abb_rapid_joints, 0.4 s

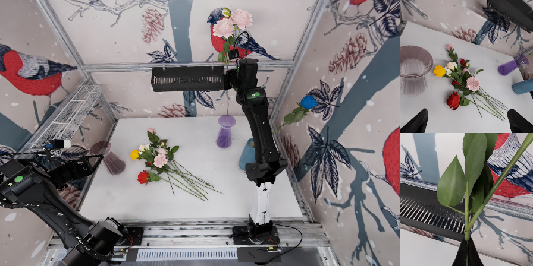R joints 11 119 150 -41 -1 -8, 557 -195 477, 96 22 -18, 24 -96 11, 4. L joints 57 59 79 -88 60 34, 205 347 336, 82 -33 -47, -9 -88 46, 94. Camera -120 -74 871, 64 1 -77, -1 -100 -2
T_ROB_R: MoveAbsJ [11.0,119.0,150.3,-40.9,-1.1,-7.8], vmax, fine, tool0;
T_ROB_R: g_MoveTo 3.8;
T_ROB_L: MoveAbsJ [56.8,58.5,78.6,-88.3,60.5,34.5], vmax, fine, tool0;
T_ROB_L: g_MoveTo 93.7;

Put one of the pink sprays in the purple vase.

T_ROB_R: MoveAbsJ [10.9,106.9,118.7,-19.0,-1.3,-7.9], vmax, fine, tool0;
T_ROB_R: g_MoveTo 0.0;
T_ROB_L: g_MoveTo 93.9;
